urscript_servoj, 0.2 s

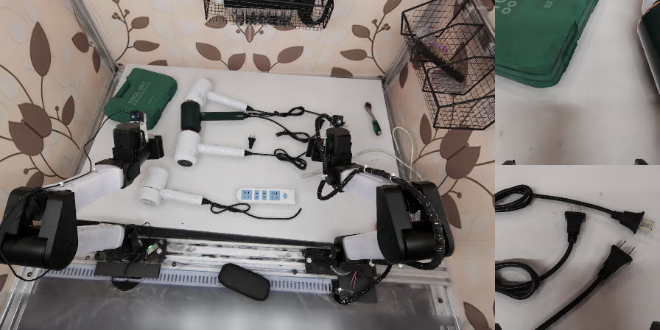R joints 11 81 28 16 13 9, 366 -275 79, 81 -8 -59, -9 -100 0, 86. L joints -4 72 24 9 -8 -5, 338 307 85, 78 9 -62, 10 -100 -2, 70. Camera -131 -35 833, 47 2 -88, 5 -100 1
servoj([0.1859, 1.4174, 0.4942, 0.2803, 0.2224, 0.1615]) # right
rq_move(20) # right
servoj([-0.0758, 1.2567, 0.4270, 0.1601, -0.1340, -0.0830]) # left
rq_move(63) # left

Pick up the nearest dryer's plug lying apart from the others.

servoj([0.3766, 1.5007, 0.8356, -0.3138, 0.2023, 0.4357]) # right
rq_move(47) # right
servoj([-0.2236, 1.0720, 0.5789, -0.2565, -0.1009, -0.1373]) # left
rq_move(87) # left
